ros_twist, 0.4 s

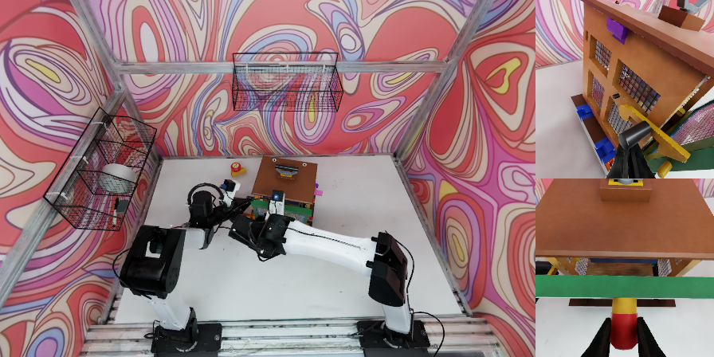R 295 29 197, 78 -20 -60, -23 -97 3, 23. L 398 128 140, 58 -78 -24, -73 -63 26, 0. Camera -119 63 905, 63 -1 -77, -2 -100 -1

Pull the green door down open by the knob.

right_twist: {linear: {x: -0.074, y: 0.016, z: -0.075}, angular: {x: -0.03, y: -0.16, z: 0.00}}
right_gripper: {position: 0.019}
left_twist: {linear: {x: 0.000, y: 0.000, z: 0.000}, angular: {x: 0.00, y: 0.00, z: 0.00}}
left_gripper: {position: 0.000}
